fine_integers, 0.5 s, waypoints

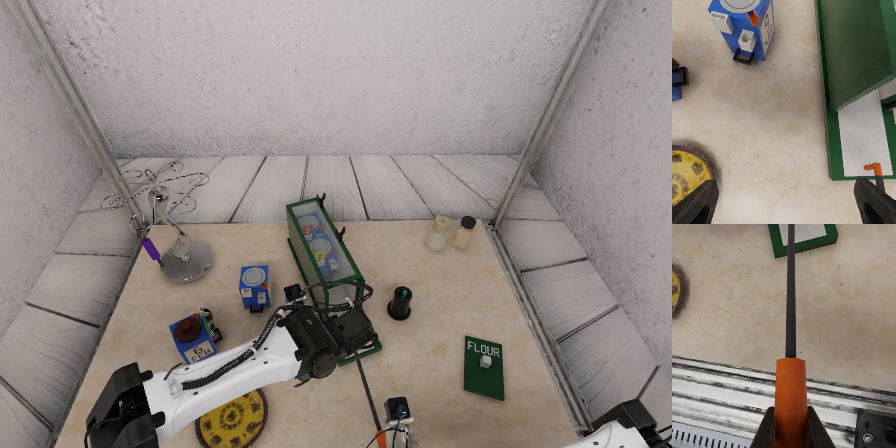R 56 -102 157, 54 15 -83, 13 -99 -10, 20. L 273 47 163, 58 20 -79, 33 -94 1, 94. Camera -75 5 863, 69 -4 -72, -4 -100 2
5592,-10199,15695,-28842,-1447,-8565,1971,27284,4731,16280,-28347,-4914,-9824,9363

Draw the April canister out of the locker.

5830,-11335,16726,-29389,-1782,-8927,0,27290,4722,16281,-28349,-4917,-9828,9350
